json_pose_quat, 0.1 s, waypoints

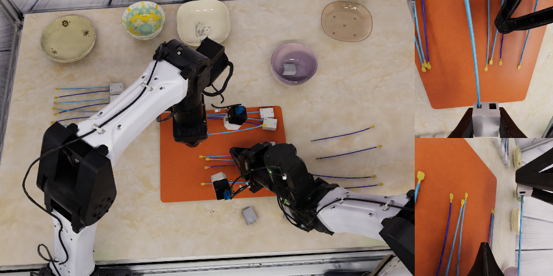R 286 -19 62, 61 62 -50, 54 14 83, 0. L 308 76 100, -13 -1 -99, -99 -9 13, 24. Camera 6 12 853, 37 4 -93, 1 -100 -4
{"right": {"position": [0.286, -0.019, 0.062], "rotation": [0.121, 0.441, 0.744, 0.487], "gripper": 0.000}, "left": {"position": [0.308, 0.076, 0.100], "rotation": [0.048, 0.736, -0.673, -0.047], "gripper": 0.024}}

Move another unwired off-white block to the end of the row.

{"right": {"position": [0.297, -0.002, 0.099], "rotation": [0.128, 0.431, 0.718, 0.532]}, "left": {"position": [0.307, 0.070, 0.103], "rotation": [0.052, 0.741, -0.668, -0.050], "gripper": 0.000}}
